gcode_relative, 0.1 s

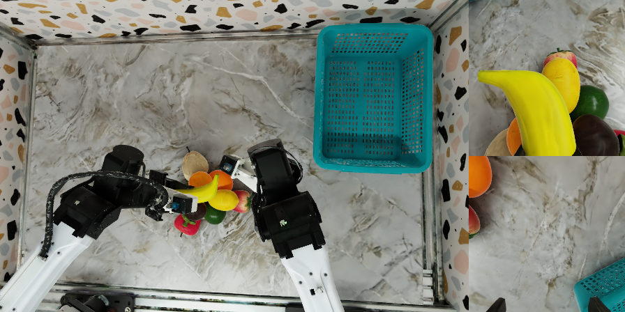R 374 -168 173, 29 11 -95, 89 -41 22, 60. L 323 23 144, -2 -68 -73, -99 12 -9, 28. Camera 361 -167 854, 7 12 -99, 1 -99 -12

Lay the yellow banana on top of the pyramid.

T1 G91 G1 X-0.2 Y-0.5 Z0.9 A0.0 B0.0 C0.0 S60.5
T2 G91 G1 X-1.0 Y0.0 Z0.5 A-0.2 B0.1 C-0.1 S18.4
